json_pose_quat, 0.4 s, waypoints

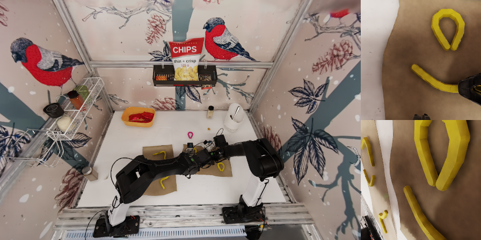R 294 -119 29, 8 81 -59, -5 -58 -81, 0. L 268 -63 61, 54 -5 -84, -9 -100 0, 0. Camera -112 35 858, 67 -7 -74, -8 -100 2
{"right": {"position": [0.294, -0.119, 0.029], "rotation": [0.454, -0.889, 0.041, -0.026], "gripper": 0.000}, "left": {"position": [0.268, -0.063, 0.061], "rotation": [0.013, 0.958, -0.044, 0.285], "gripper": 0.000}}

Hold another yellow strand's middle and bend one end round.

{"right": {"position": [0.293, -0.120, 0.021], "rotation": [0.454, -0.889, 0.043, -0.023]}, "left": {"position": [0.308, -0.076, 0.057], "rotation": [0.022, 0.955, -0.042, 0.293]}}
